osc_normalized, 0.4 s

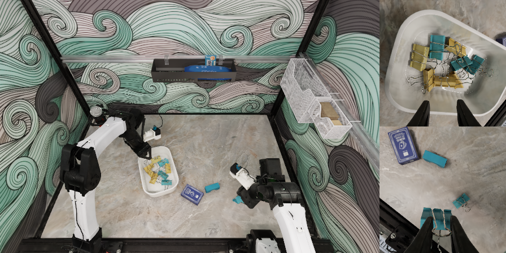R 174 -255 169, 39 30 -87, 64 -76 2, 20. L 367 143 118, -9 -32 -94, -73 -62 28, 36. Camera -134 -60 893, 66 0 -75, 0 -100 0

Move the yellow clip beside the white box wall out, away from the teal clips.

[-0.001, 0.003, 0.000, 0.000, -0.002, 0.006, 1.00, 0.006, 0.000, -0.038, -0.007, 0.001, 0.007, 0.23]
